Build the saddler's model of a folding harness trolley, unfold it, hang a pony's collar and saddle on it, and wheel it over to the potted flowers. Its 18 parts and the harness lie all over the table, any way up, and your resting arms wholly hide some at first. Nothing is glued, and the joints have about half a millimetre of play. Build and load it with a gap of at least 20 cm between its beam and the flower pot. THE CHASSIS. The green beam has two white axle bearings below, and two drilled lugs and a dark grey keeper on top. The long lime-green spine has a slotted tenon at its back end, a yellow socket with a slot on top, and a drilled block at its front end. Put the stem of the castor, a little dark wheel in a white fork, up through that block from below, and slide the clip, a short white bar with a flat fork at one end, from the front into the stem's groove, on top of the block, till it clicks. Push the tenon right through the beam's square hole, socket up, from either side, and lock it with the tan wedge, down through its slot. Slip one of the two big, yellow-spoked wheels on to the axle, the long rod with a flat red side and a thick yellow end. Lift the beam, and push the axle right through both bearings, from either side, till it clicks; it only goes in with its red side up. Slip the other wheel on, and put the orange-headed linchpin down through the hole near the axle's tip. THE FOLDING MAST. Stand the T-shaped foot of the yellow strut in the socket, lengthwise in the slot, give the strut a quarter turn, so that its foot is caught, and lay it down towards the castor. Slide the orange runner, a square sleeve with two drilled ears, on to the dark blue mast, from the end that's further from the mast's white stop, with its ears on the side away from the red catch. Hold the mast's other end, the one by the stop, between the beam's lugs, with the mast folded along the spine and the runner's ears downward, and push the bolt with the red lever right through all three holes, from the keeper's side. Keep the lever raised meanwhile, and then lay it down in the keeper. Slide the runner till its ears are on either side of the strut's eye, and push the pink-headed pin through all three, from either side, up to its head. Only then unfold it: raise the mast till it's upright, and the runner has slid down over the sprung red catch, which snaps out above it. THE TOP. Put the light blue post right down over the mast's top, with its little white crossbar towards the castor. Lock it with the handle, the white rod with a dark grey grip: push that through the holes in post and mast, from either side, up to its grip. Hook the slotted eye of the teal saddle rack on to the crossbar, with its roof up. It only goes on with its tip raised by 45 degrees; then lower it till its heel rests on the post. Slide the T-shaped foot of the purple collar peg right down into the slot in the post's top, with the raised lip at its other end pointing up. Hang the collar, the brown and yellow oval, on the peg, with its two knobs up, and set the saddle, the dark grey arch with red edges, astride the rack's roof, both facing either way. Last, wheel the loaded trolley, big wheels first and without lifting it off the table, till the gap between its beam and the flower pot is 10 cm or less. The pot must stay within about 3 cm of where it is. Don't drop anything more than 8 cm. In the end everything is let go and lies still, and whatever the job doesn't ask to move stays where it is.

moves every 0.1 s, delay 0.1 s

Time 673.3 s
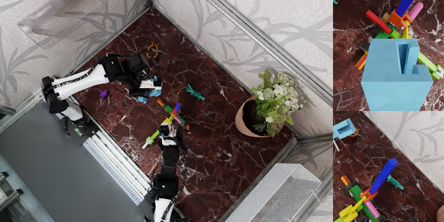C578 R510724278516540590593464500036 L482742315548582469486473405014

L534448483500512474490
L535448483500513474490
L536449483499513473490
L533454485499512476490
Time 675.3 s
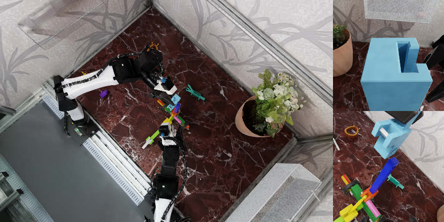C578 R510724278516541590593464500036 L510709298569533436433495426014

L505495498503505489490
L505498499502504490490
L505497499502504490490
L504495499502504490490
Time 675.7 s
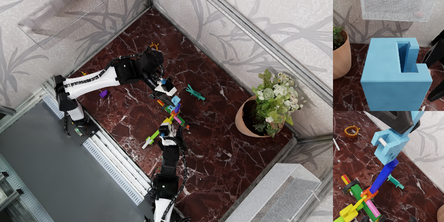C578 R510724278516541590593464500036 L511712297568532434432496427014

L504490499503504489490
L504487499503504489490
L503486499503503489490
L503486499502503490490
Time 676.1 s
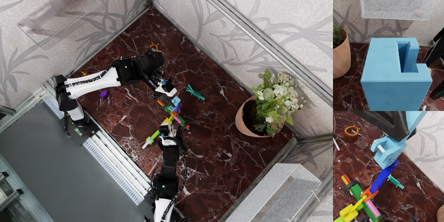C578 R510724278516541590593464500036 L511713297568532434431497427014

L502486499502503490490
L502485499502503490490
L502486499502503492490
L501489499502502494490
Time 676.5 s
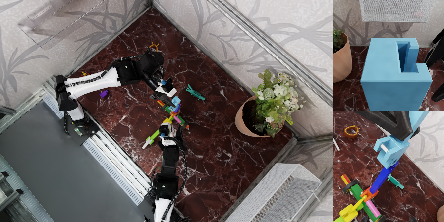C578 R510724278516541590593464500036 L512712297568529433430500428014

L500492500501501496490
L500493501501500497490
L500495501
L500497501
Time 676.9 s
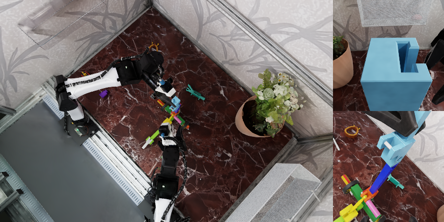C578 R510724278516541590593464500036 L512711297568527432429503430014

L499497501
L499497501
L499497501
L499498500
L499498500
L500498500
L500498500
L499498500
hold
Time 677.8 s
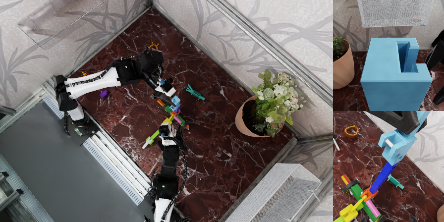C578 R510724278516541590593464500036 L512710297569527432429504429014

hold
hold
hold
hold
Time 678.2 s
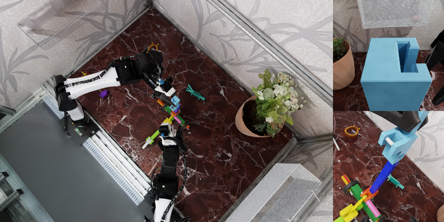C578 R510724278516541590593464500036 L512710297569526433429504429014

hold
L503503503499500502490
L506504505497500503490
L506504505497500503490
L509508506496500505490
L511515505495501507490
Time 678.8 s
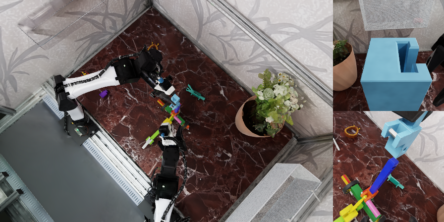C578 R510724278516541590593464500036 L512707298570526433430506429014

L512517506495501508490
L510520505494501508490
L508520504494501508490
L506519502495502506490
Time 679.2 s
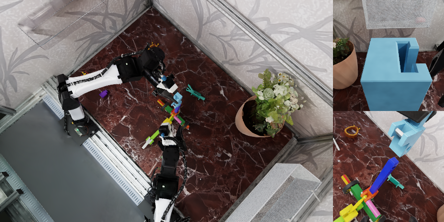C578 R510724278516541590593464500036 L514708300570527433430503428014

L506520501496502506490
L506519500496502505490
L506518500496502505490
L505517500496502505490
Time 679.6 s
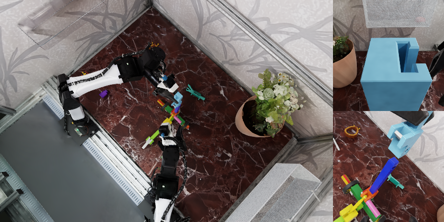C578 R510724278516541590593464500036 L514709300569527433430502428014

L505517500496502505490
L505517500496502505490
L505517500496502505490
L505515501497501504490
L503510501498501503490
L500504500
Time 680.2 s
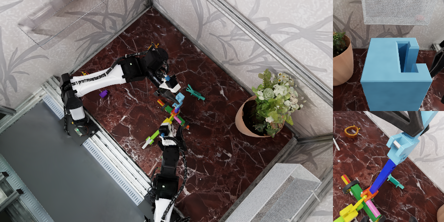C578 R510724278516541590593464500036 L515712300568528432429497429014

hold
hold
hold
hold
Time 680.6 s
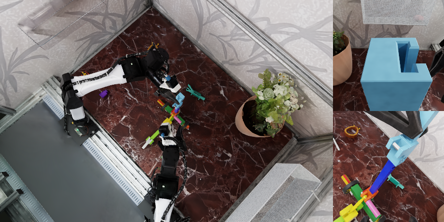C578 R510724278516541590593464500036 L515713300567527431429496430014

L500501501
L501501502
L501501502499500501490
L502501503
L502500502
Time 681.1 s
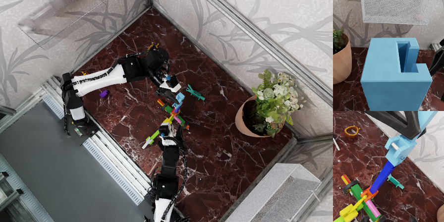C578 R510724278516541590593464500036 L515714300567528431429495430014

L502498501
L501496500
L501496500
L501497500
L501498500
L501499500
L501500500
L501501500
L501502500
L501503500
L501504500
L501504500
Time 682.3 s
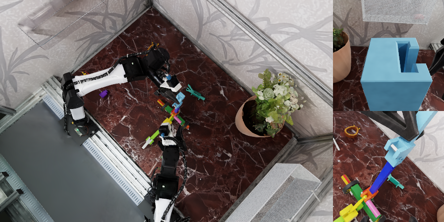C578 R510724278516541590593464500036 L516714301566528431429494430014

L501504500
L500504500
L500504500
L500504500
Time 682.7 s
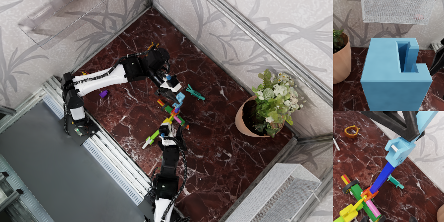C578 R510724278516541590593464500036 L516714301567527430429495430014

L500504500
L499504500
L499504500
L499504500
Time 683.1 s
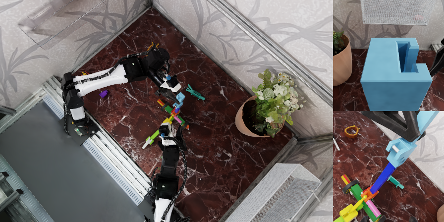C578 R510724278516541590593464500036 L516714301567526430428497430014

L499504500
L499504500
L499504500
L499504500
L500502499
L501500497500500501490
L502500497
L502501498
L502501500
L503501500500499502490
L503501500
L503501500
L503501500
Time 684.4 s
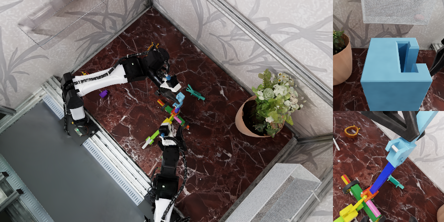C578 R510724278516541590593464500036 L516714301567527431429496430014

L504501499499500502490
L504502499
L504502499
L503502500500500501490
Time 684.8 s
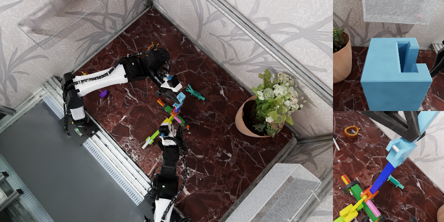C578 R510724278516541590593464500036 L516714301567528431429494429014

L503502500
L502502499
L501502500
L500502502500499501490
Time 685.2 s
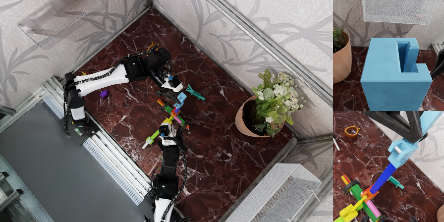C578 R510724278516541590593464500036 L517714300567528431429494430014

L499502504
L500502504
L501502505
L501502502
L502502499
L501502499
L500502499
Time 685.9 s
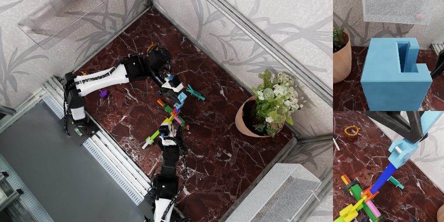C578 R510724278516541590593464500036 L517714301567528431429493429014

L499502501
L498502502
L497502503
L497502504
L498503504
L498503503
L499503501
L499504499
L499504499
L499504501
L499504501
L499504501
L499504501
L499504501
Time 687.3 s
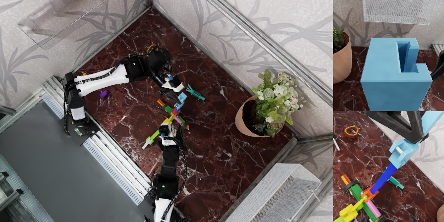C578 R510724278516541590593464500036 L517714300567528431429494429014

L498504500
L497504500
L498503500
L498503500
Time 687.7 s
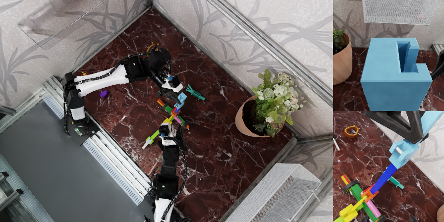C578 R510724278516541590593464500036 L517714300567527431429495429014

L499503500
L499503500
L499503500
L499502500
L500502500
L500502500
L500502500
L500502500
L500502500
L500502500
L500497500
L500491500500500500490
L500488500
L502485500
L503486501501500497490
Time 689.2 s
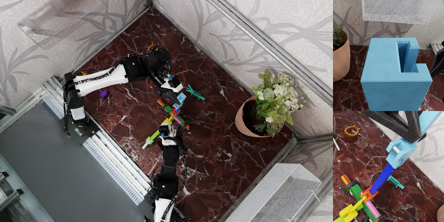C578 R510724278516541590593464500036 L516714300566529431430492429014

L504486501501500495490
L505486501502501494490
L505486501502501494490
L505486501502501494490
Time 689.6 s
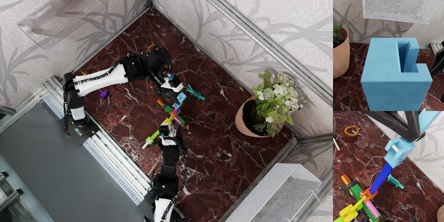C578 R510724278516541590593464500036 L516714300566530431431490429014

L506486501502501493490
L505486501502501493490
L503486500502501493490
L502487500502501493490
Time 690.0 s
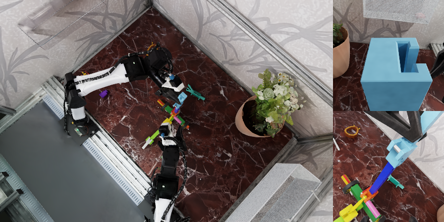C578 R510724278516541590593464500036 L517714301566531431431489429014

L502487500502501494490
L501487500502501494490
L501487499501501494490
L500490499501501495490
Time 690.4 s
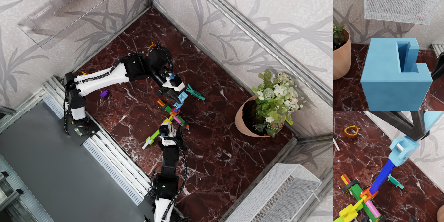C578 R510724278516541590593464500036 L517713301567530432431491429014

L499492499501501496490
L498494498
L497496498
L497496498
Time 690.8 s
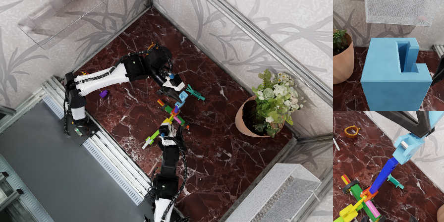C578 R510724278516541590593464500036 L518712301567529432430494428014

L497497498
L497497498
L497497498
L497497498
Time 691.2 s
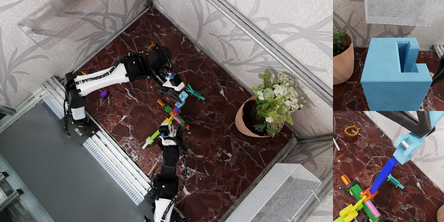C578 R510724278516541590593464500036 L518712301567528432430494429014

L497498499
L497498499
L498499499
hold
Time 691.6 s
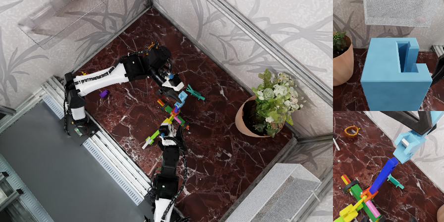C578 R510724278516541590593464500036 L518711301567528431430495429014

L500503500
L500504500
L500502500
hold
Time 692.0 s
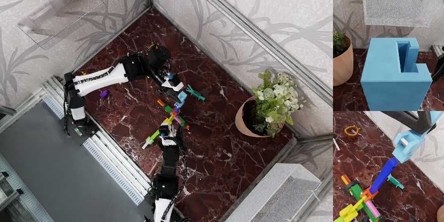C578 R510724278516541590593464500036 L517711301567528431430495429014

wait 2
L500502502
L498503503
L498505504
L497506502499500500490
L497504502
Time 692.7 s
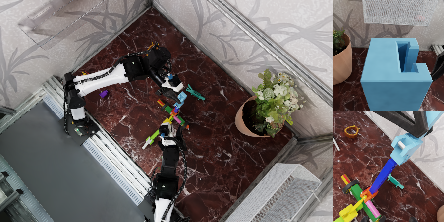C578 R510724278516541590593464500036 L517713300567528431429494429014

L497501502
L498498503
L499497503
L499497503
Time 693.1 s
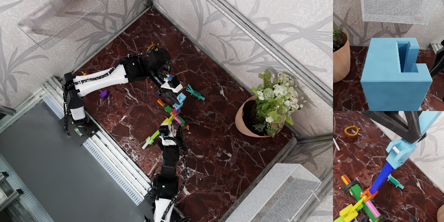C578 R510724278516541590593464500036 L516714300566528430429493430014

L500497504
L500497504
L500497504
L500497503
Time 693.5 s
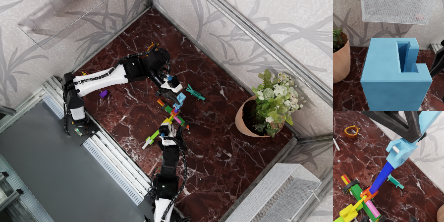C578 R510724278516541590593464500036 L516714300566528431429494430014

L500498502
hold
hold
hold
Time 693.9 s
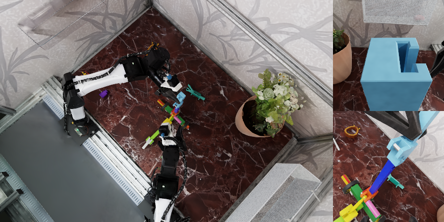C578 R510724278516541590593464500036 L516714301567527431429495430014

hold
hold
L499500501
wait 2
L499501500
L500503499
L500504500
L500505500
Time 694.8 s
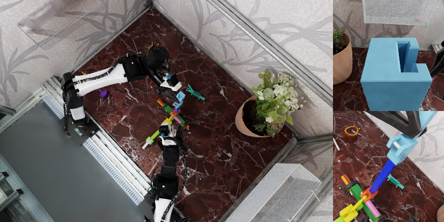C578 R510724278516541590593464500036 L516713301567527431429495429014

L500505500
L500505500
L500504500
L500504500
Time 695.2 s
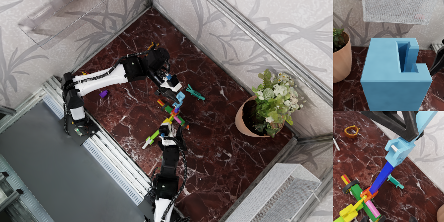C578 R510724278516541590593464500036 L516715301567527431429494430014

L500502500
hold
hold
hold
